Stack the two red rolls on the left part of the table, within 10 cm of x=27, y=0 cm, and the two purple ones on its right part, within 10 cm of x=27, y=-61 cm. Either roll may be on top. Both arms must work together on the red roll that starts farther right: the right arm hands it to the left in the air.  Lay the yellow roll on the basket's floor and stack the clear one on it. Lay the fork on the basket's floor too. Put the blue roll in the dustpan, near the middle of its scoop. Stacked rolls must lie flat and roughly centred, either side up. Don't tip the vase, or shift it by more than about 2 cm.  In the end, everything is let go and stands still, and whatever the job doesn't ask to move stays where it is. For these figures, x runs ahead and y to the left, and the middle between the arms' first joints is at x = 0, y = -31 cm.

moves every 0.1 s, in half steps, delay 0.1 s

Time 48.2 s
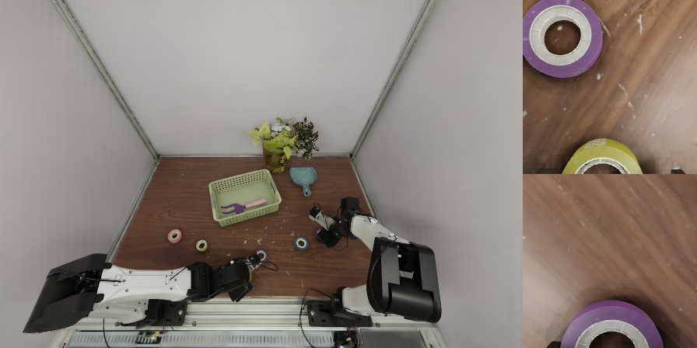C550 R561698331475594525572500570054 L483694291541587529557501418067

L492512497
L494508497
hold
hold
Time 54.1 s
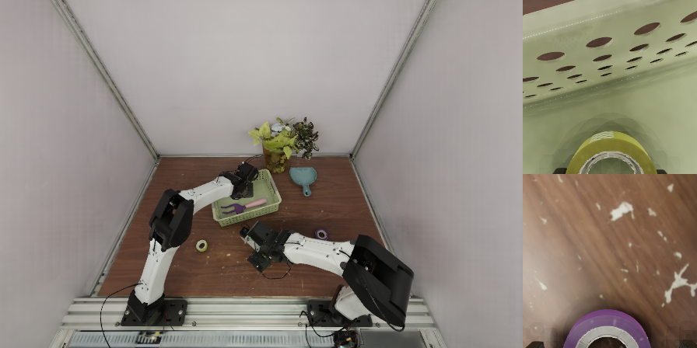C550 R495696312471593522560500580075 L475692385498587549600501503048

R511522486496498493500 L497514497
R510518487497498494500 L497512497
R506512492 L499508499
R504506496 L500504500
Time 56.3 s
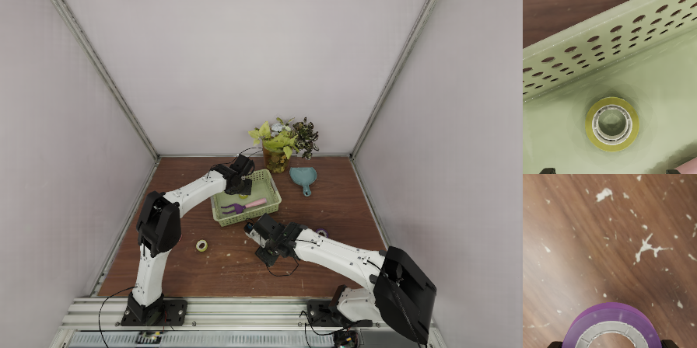C550 R503684312473594522560499580053 L474675379505588546599502487062

R650502512496494499490 L440454394504540499500
R644504509496492501490 L438472389504542499500
R630500512499488504490 L437474385507542496500
R620500513500488506490 L437470385511542492500
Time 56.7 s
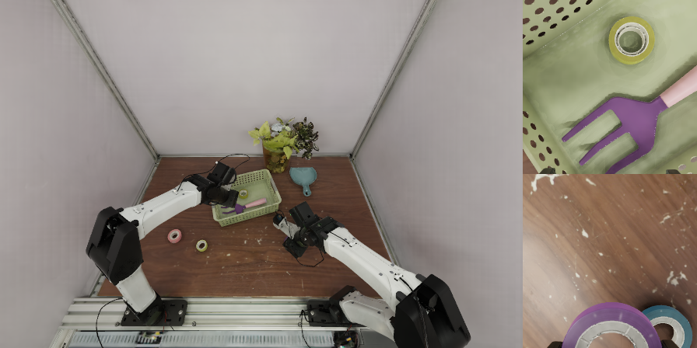C550 R529683318477594523566498575053 L461672360511590542595502469062

R617500513500488506490 L434482382511532492500
R615500513500488506490 L430498381511524492500
R609500513500492506490 L433516381507514493500
R602498517500494506490 L430530381506508494500
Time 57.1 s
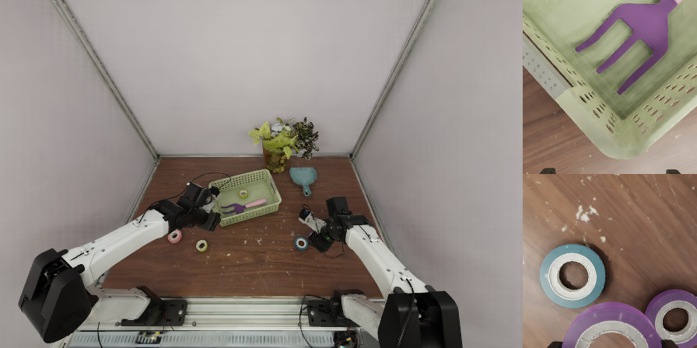C550 R552685322478595524571498571053 L447673338518589541590502457062

R575488521501496507490 L438532392506506494500
R554482523504498507490 L444536401506504494500
R521482516504496507490 L461524429506502494500
R503484508504494507490 L472516449504502496500
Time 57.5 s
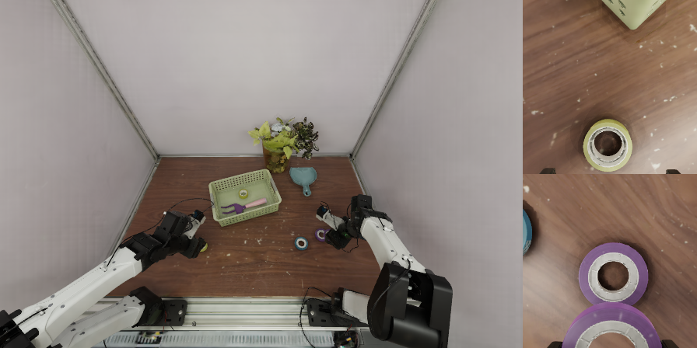C550 R567686325480595524573499568053 L435681319520588542589501455062

R493484504503496508490 L486504474
R491484506503496508490 L496500487
R491484506503498508490 L501496493
R493484504503498508490 L503494494
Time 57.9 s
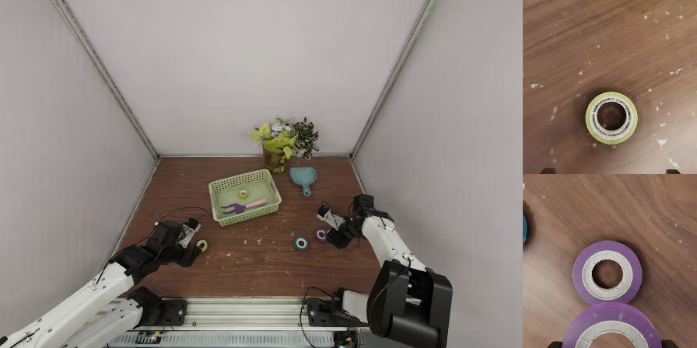C550 R567686325479595524572498569053 L432682315521588544589501455062

R492488503501498507490 L503494494
R494494500 L501496496
R496496499 L501496496
L501496499
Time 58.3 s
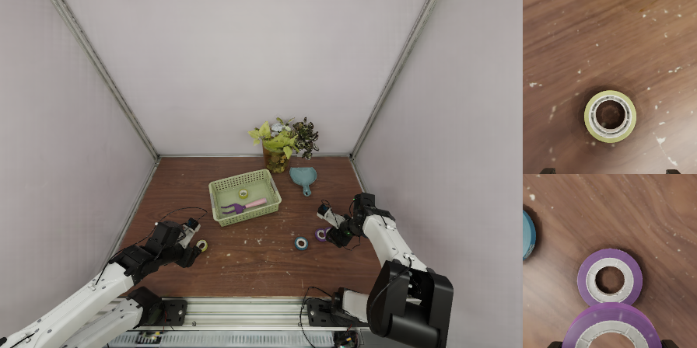C550 R566684326476594525571500570053 L432682315521588543589501455062

hold
hold
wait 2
R494516520504504499490 L508506517506500497500
R487528541508506497490 L514514534511498494500
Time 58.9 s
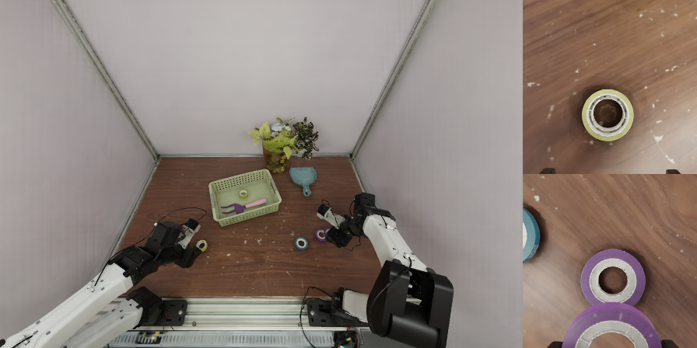C550 R566684326475594524571501570053 L432682314522588543589501454062

R480544542507504499490 L520530542511498494500
R474556534 L520540548509498494500
R482558510499502499490 L518540544507498496500
R489556497496502499490 L518532541509498494500
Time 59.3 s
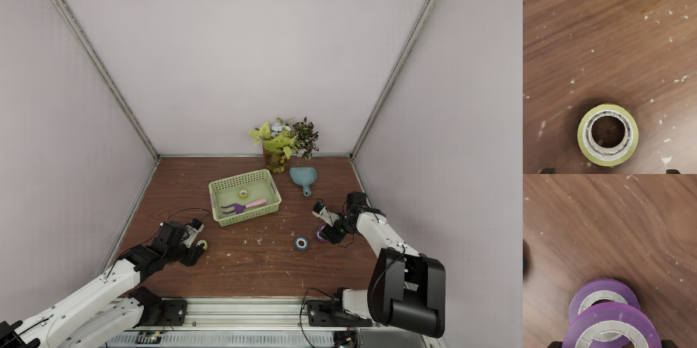C550 R563690331475593526571500571053 L434689317521588543589500455062

R497538494 L514528531507500496500
R499524493 L513524524506500497500
R499514496 L508516517
R499512493 L506506514
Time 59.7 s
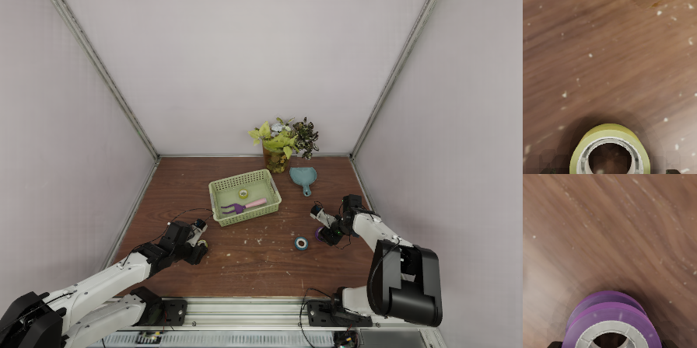C550 R562694331474593525571501571053 L435695320521589541589500455062

R497512492 L507498513
R499512490 L506496511
R500510492 L503498508
R501506496 L504500507
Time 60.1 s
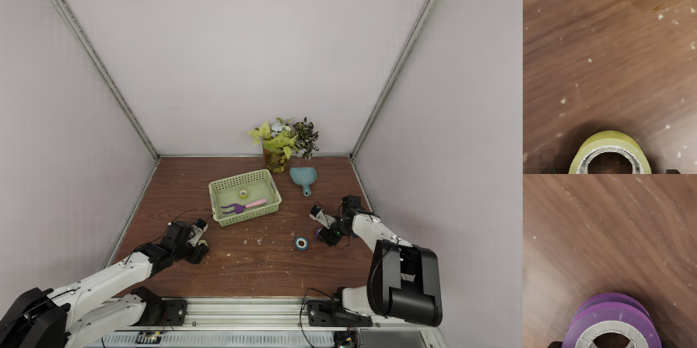C550 R561695331474594524571501570053 L435695321522588542589500455062

L503500506
hold
hold
hold
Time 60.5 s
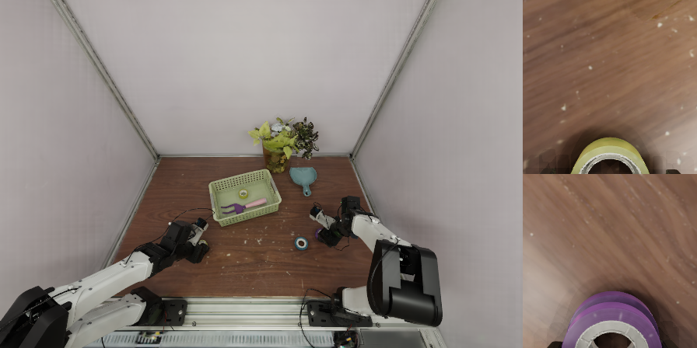C550 R562696330476594524572501570053 L436695321522587544589500455062

hold
hold
R500498500500500500524 L499502499499500501467
R500498500500500500524 L499500499499500501467
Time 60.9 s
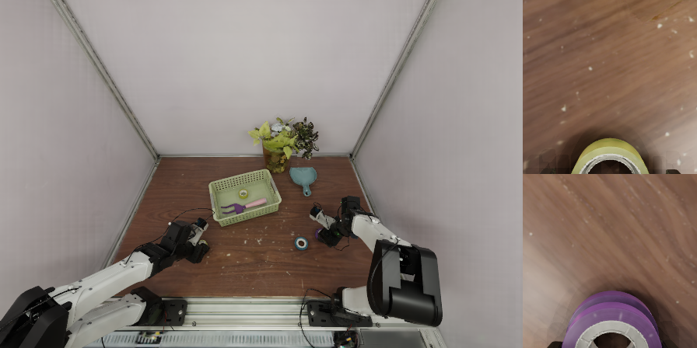C550 R562696330476594524572501570056 L436695321522587544589500455054

R500498500500500500517 L499500499499500501482
L500500500499500501487
L501500499499500501487
L501500499500500500487
R497478492496502501500 L493488487493498504490
R493456484493504504500 L485474476487498507490
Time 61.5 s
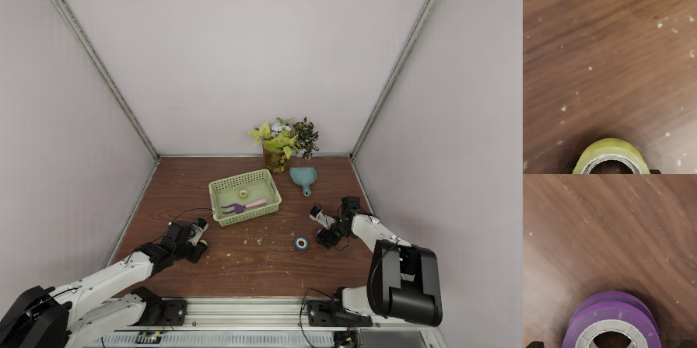C550 R562696330476594524572501570075 L435695321522587543589500455042

R494422494504520510500 L487440482489494506490
R496396510518532513500 L493408496494492503490
R479416499527542516500 L514392537503490500490
R460444486530546518500 L531394568503488500490
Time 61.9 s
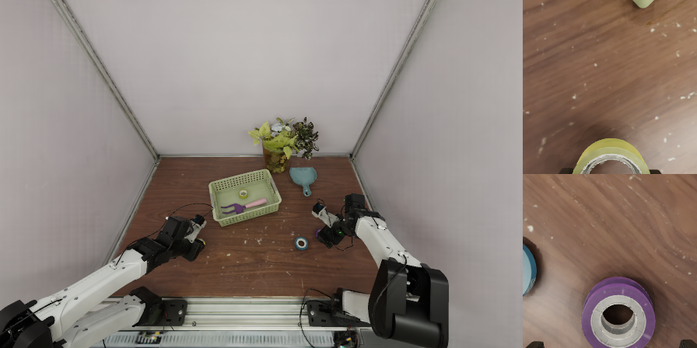C550 R561685329477592531578499563075 L435686321520589541590500456042

R446488463524548521500 L548418594501486501490
R441514455521550521500 L558434612500486500490
R451522459523550520500 L563458615500484500490
R456518464525550517500 L569462618503484500490
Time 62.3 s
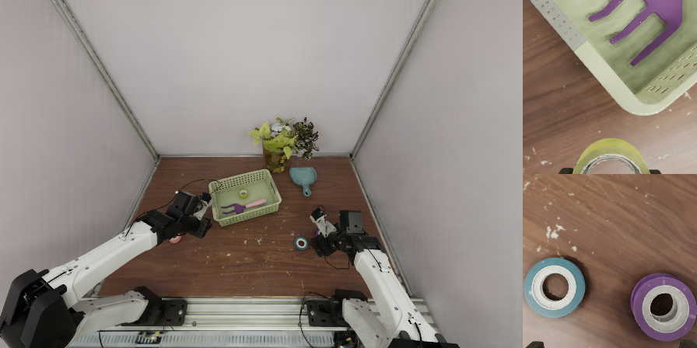C550 R551684320477585546588498548075 L444673337518589542592500460042

R460512474523536514500 L575474618503482500490
R458508480520522511500 L577484615503482500490
R479500499513518507500 L576492613500480500490
R497498508510516504500 L576496608500480500490
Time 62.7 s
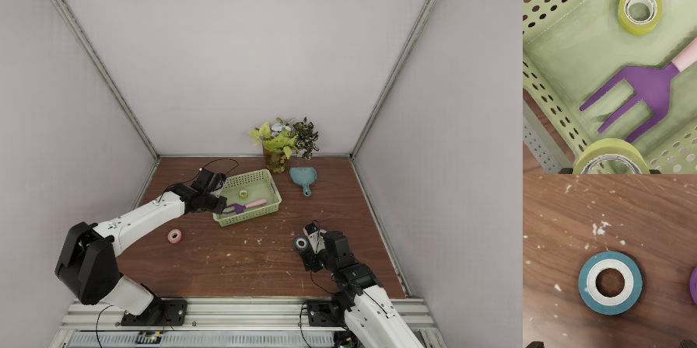C550 R541687312475579556591500541075 L457671357515589544594501466042

R511490520508516503500 L570498599500482500490
R511490520510512501500 L565500588501484501490
R507490518508508500500 L549500567503488500490
R504490518508506500500 L539498551503492500490
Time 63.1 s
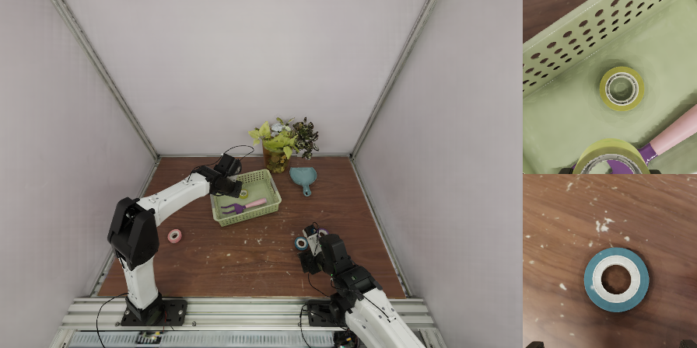C550 R541688312477578558593501537075 L470671375513588545596500472042

R504490516507504501500 L518496524501494501490
R501494510 L507494513
R500498506 L501496501
hold
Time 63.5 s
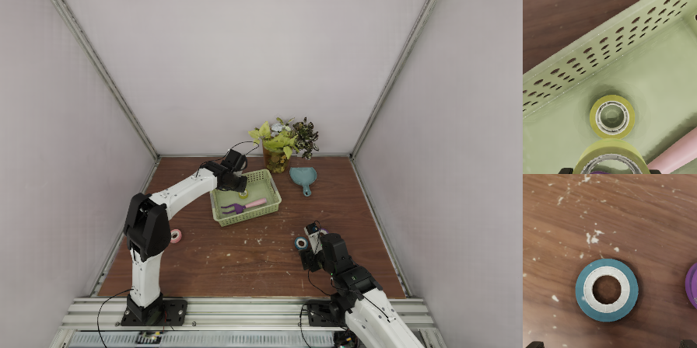C550 R542686314478576561594500534075 L473671380512588546596500474042

L503496503
L504494504
R500504497 L504496504
hold
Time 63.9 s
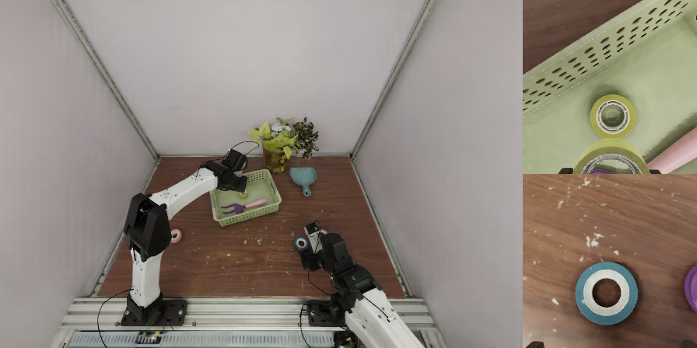C550 R542686314478576562594500534076 L473671380512588546597501474042

hold
hold
hold
hold
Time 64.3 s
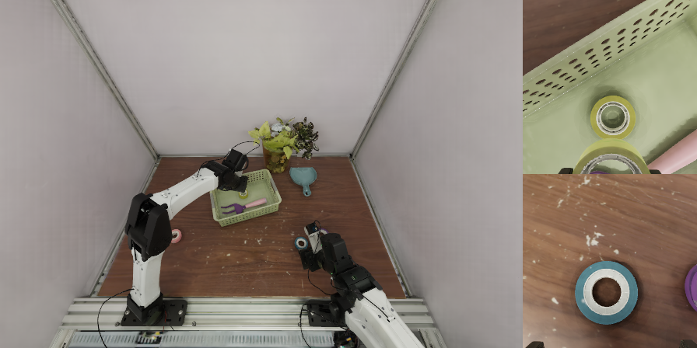C550 R542686314478576561594500534076 L473671380511588546597501475042

hold
R491504517504500501500 L506514511503500497490
R483506537511498503500 L513528524504500496490
R479518547513498504500 L515558535504500496490
R476520549514498506500 L515580541
R476516549514498506500 L511576534
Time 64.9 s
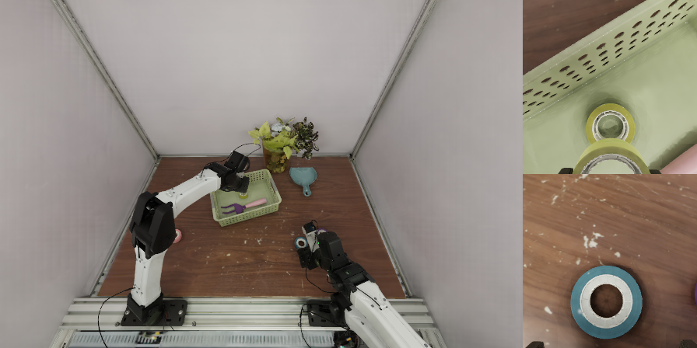C550 R541691316478577560594500534076 L475677382511588547597501475042

R477512548514498506500 L507562524
R481514538508498503500 L501548513503502497490
R486518525504498501500 L497542506501502499490
R489506520 L496532504
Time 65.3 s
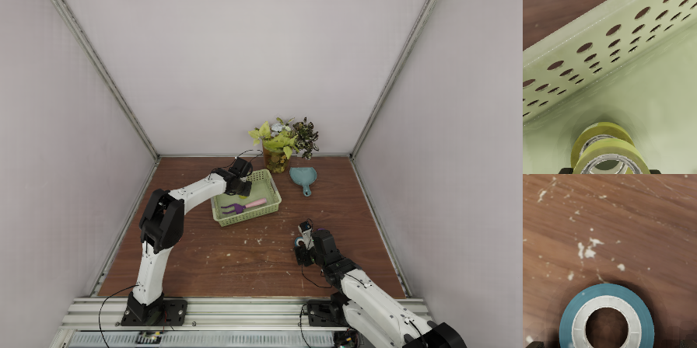C550 R539698320478578559594500535076 L476686385511588547597501475042

R491500511 L494524500
R494502500 L494516503
R496502499 L494512503
R497502497 L494512500
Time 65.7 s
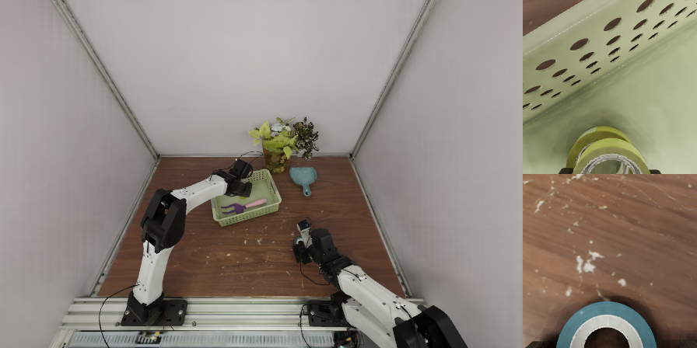C550 R538699323478577560594500535076 L476688385511588547597501475042

R497502497 L494514500
R497502497 L493512499
L494508500
L497502503
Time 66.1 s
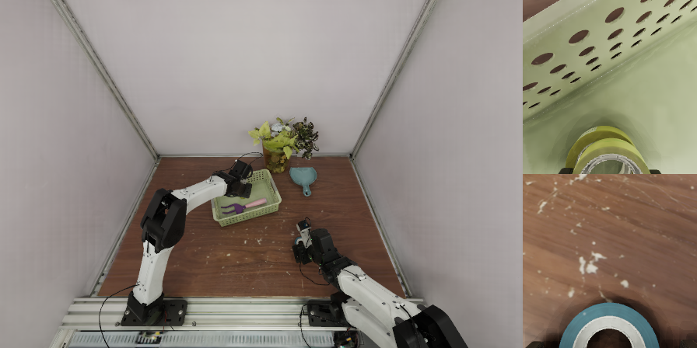C550 R538699323477577560593500535076 L476690385511588547597501475042

hold
hold
hold
hold
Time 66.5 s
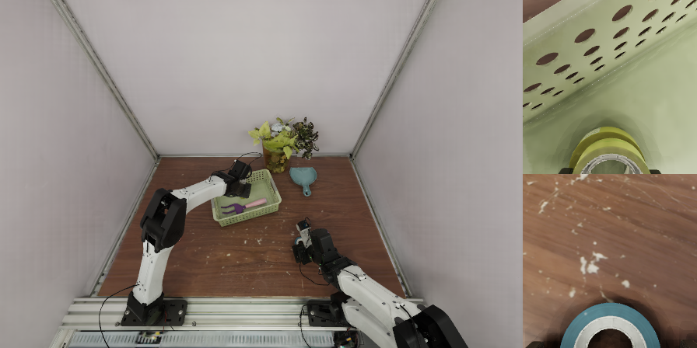C550 R538699323477577560593500536076 L475690385512588547597501475042

R500502497500502500464 L500498500500500500521
R500502497500502500464 L500498500500500500521
R501502499499502499481 L500498500500500500516
R504502499499502499487
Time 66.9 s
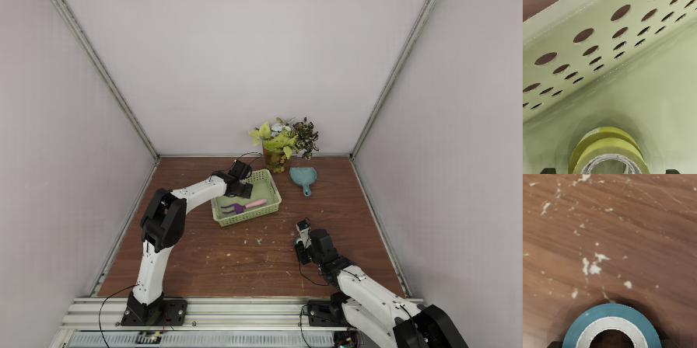C550 R538698323477576561593500535053 L476690385512588547597501474061

R504502499499500499487
R503502497499500499487
R507492484492500497490 L496484493496500501500
R510482470483500494490 L492468486493498504500
R504446479486498500490 L490428482493500504500
R494410500493498507490 L490394479
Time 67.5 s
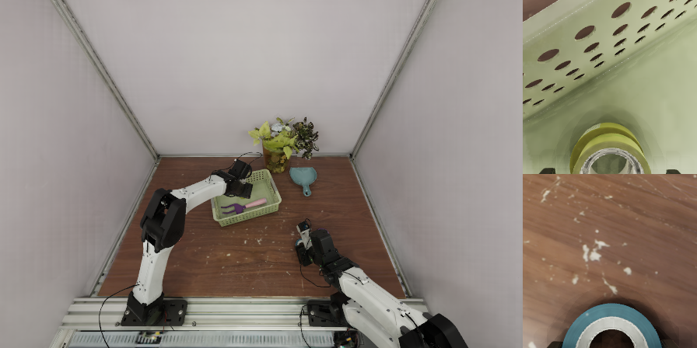C550 R539698320478579557594500535053 L475689384511589545597501474062

R498394552506496514490 L480378469501500499500
R507400589513496518490 L469370460507502496500
R526434615510496518490 L441390443509502494500
R532460626507494516490 L417422430509502494500
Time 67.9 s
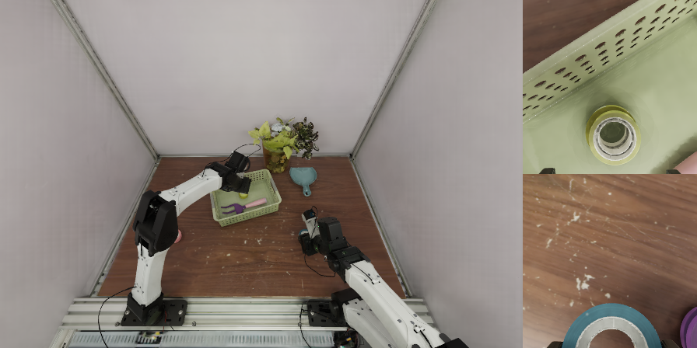C550 R542685327477578558595505531053 L473675381512588545597501474062

R536464639511494517490 L400462425504500499500
R536460647514494517490 L404478432
R540452660518496518490 L431478450504500499500
R546456663515498518490 L451476464506500497500
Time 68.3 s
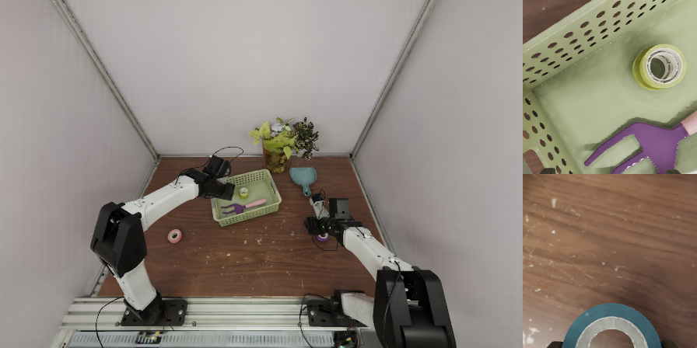C550 R550687344474581552596514525053 L457671369510589544597501475062

R552464666513498518490 L477474483507502496500
R555468663510500518490 L490480490506502497500
R556474656507500518490 L499480496506502497500
R553480644504500518490 L499480496506502497500
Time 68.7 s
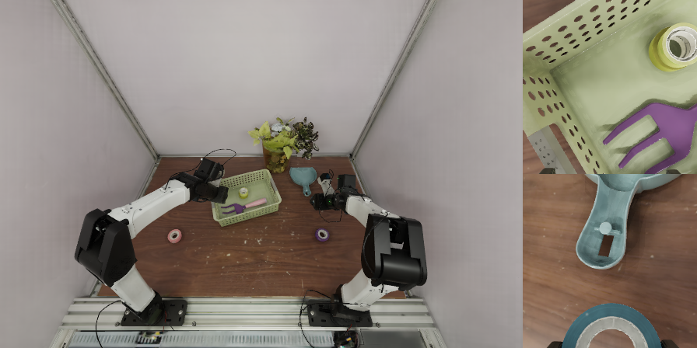C550 R560686369471579554596522520053 L452670366510589544597501475062

R549484632501500518490 L499480496506500497500
R545488625500500517490 L500480494506500497500
R541494615501498513490 L499482496
R539498608501496510490 L500486497
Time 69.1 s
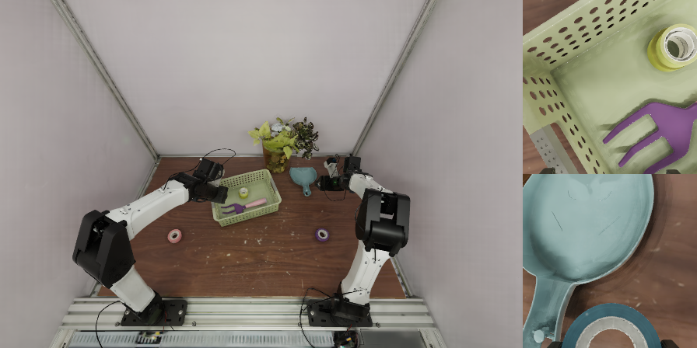C550 R570685391468577555595528517053 L452669366511588546597501475062

R534506599501496507490 L501494499
R531510593501496504490
R522510579506494503490
R517506568507494501490
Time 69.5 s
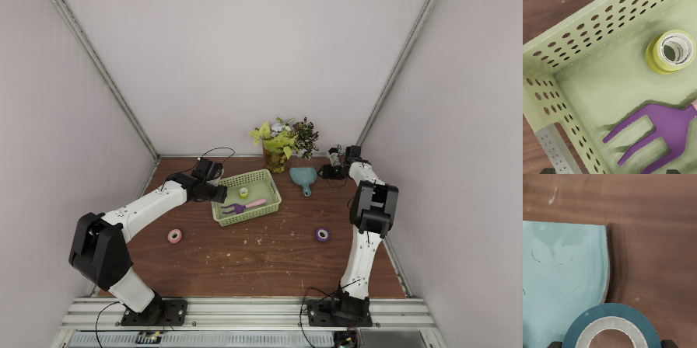C550 R576687408467577555594529516053 L452667366512587547597501475062

R510502541507494501490
R504494524507494501490
R504492510506494503490
R504488513507494501490
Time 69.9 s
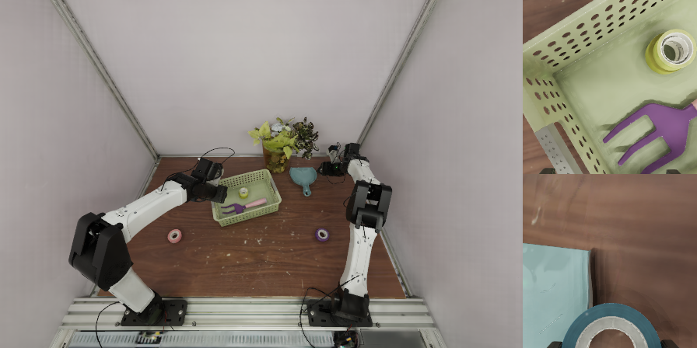C550 R577689413467577555594529516053 L452667366512588547597501475062

R503488514507494501490
R503490511507496501490
R503498506
hold
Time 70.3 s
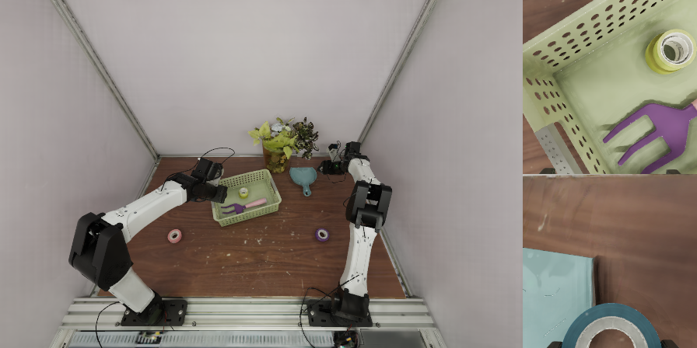C550 R578688415466575556594529519053 L452667366512588547597501475062

R500502503
hold
R499498504
R500496503
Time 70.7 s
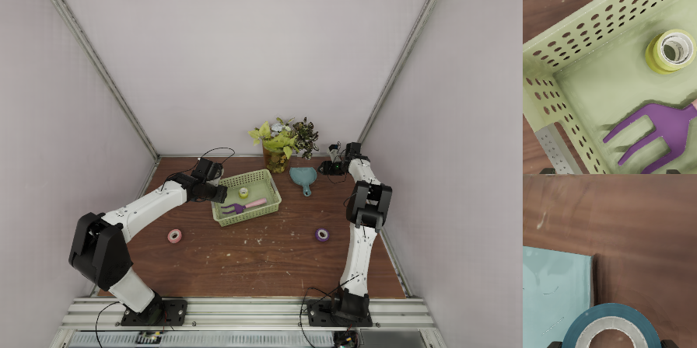C550 R578688415465575556594530519053 L452667366512588547597501475062

R501496504
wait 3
R480498503501496499490
R460498503501492499490
R436500501501488499490
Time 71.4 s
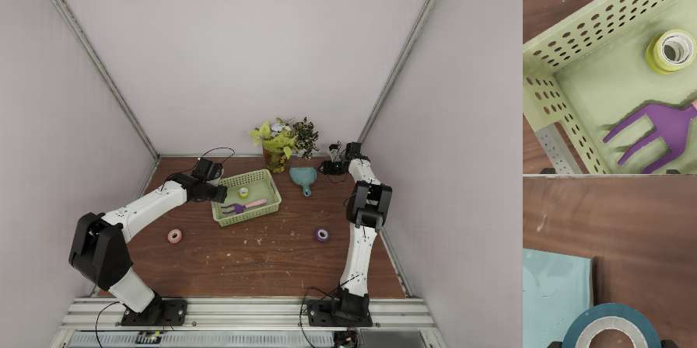C550 R578688415465575557594529519053 L452667366512588547597501475062

R412502500500482500490
R410508497501476496490
R418512491501474493490
R443522488506468486490
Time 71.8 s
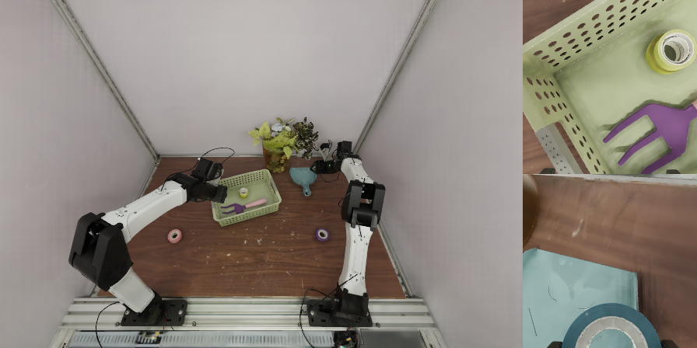C550 R567688417461574555592528528053 L452667366512587547597501475062

R460530486509464480490
R468536484510460476490
R465542484510458476490
R462546484510456476490
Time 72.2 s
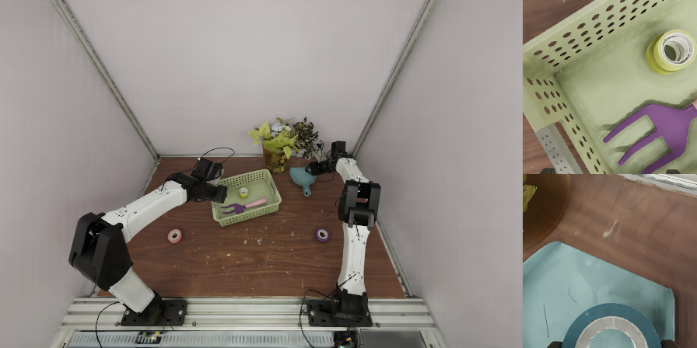C550 R562689417459574553588517544053 L452667366512587547597501475062

R460546483510454476490
R463544483509458477490
R465538481506464480490
R473528484501476487490
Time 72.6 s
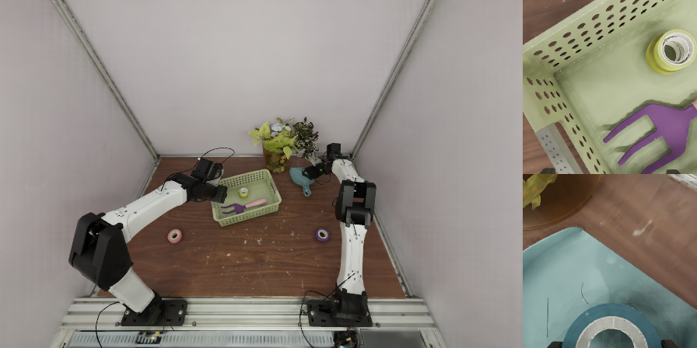C550 R558693416457575550579504561053 L452667366512587547597501475062

R479522484499484493490
R486520486496492496490
R490520484494496497490
R492518486493496499490
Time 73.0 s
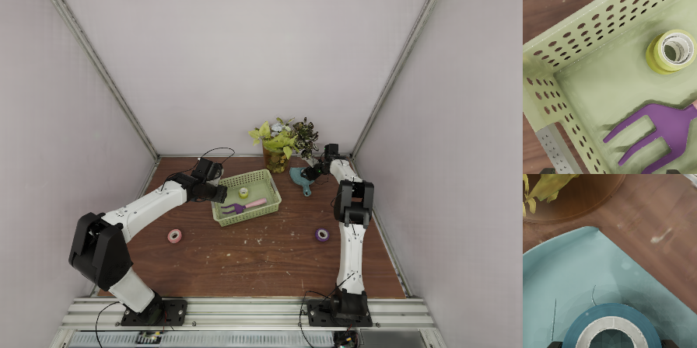C550 R556694416456575549574500567053 L452667366512587547597501475062

R490518484493498499490
R492518486494498500490
R493516487494498500490
R496508493
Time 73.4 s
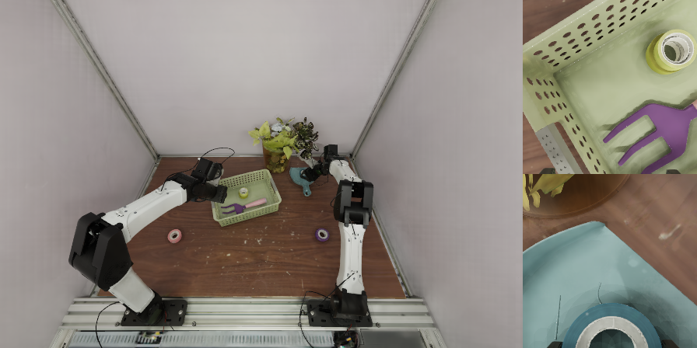C550 R555696415456576547573500568053 L452667366512587547597501475062

hold
hold
R500500500500502500514
R501498501500502500512
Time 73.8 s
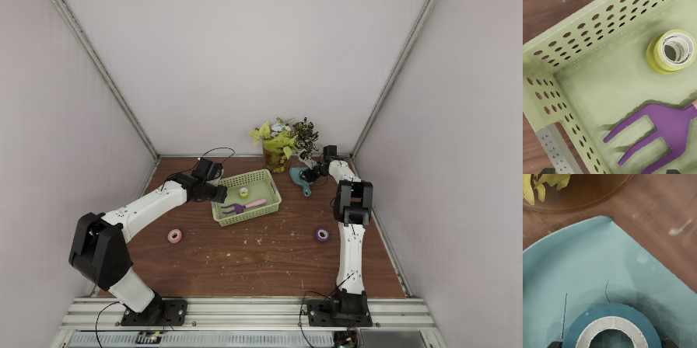C550 R554696414456577546573501568054 L452667366512587547597501475062

R501500501500500500510
hold
hold
hold
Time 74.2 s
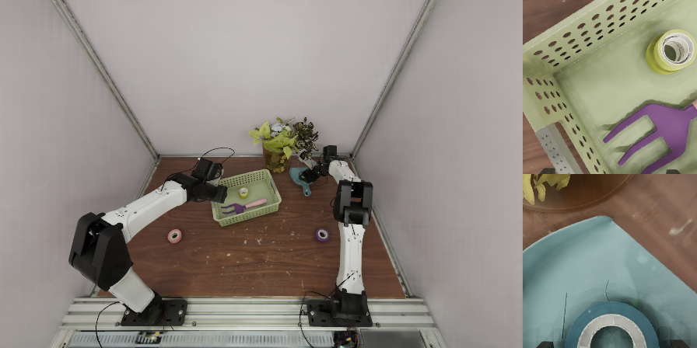C550 R554696414456577546573501568065 L452667366512588547597501475062

R503484503500506503500
R503468506501510504500
R513456507494526514500
R520446509489540523500
R530436510487550527500
R537426511489552528500
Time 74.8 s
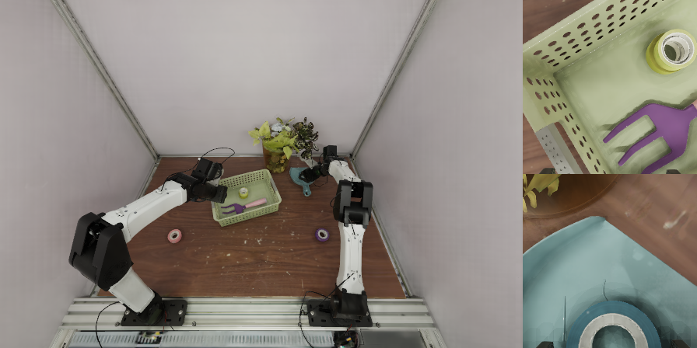C550 R554696414456577546579510560065 L452667366511588547597501475062

R544416513491552528500
R551408514493552527500
R555406513499544521500
R557404512504536516500
